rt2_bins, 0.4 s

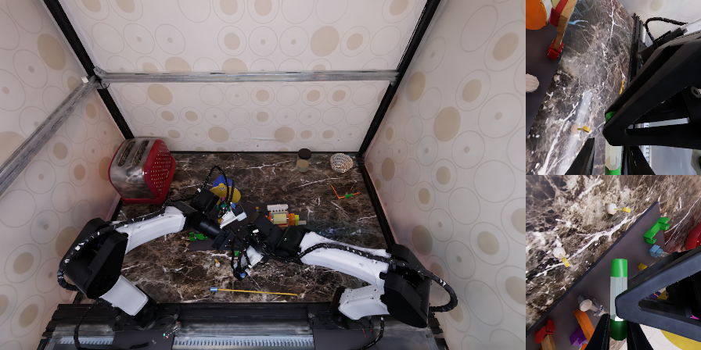R 193 -11 144, 37 48 -79, 38 70 60, 13. L 190 18 133, -30 -81 -51, -73 -15 67, 29. Camera -127 -56 885, 64 -1 -77, -1 -100 0

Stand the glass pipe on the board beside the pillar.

0 128 128 128 128 128 128 255 128 128 128 129 128 128 175
